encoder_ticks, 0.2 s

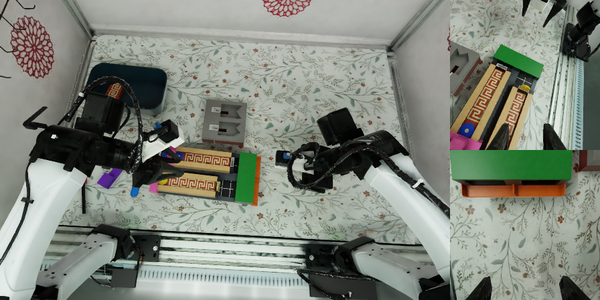R joints 22 78 59 -64 -18 -62, 210 -163 132, 3 33 -94, 100 -7 0, 67. L joints -10 66 61 -70 49 49, 182 146 234, 4 -77 -64, -92 -27 27, 33. Camera 25 37 800, 34 0 -94, 5 -100 2
2298,2932,2719,1315,1844,1348,67,1936,2800,2747,1250,2601,2605,33

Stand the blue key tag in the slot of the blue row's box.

2298,2932,2719,1315,1844,1348,66,1960,2822,2778,1154,2500,2523,33
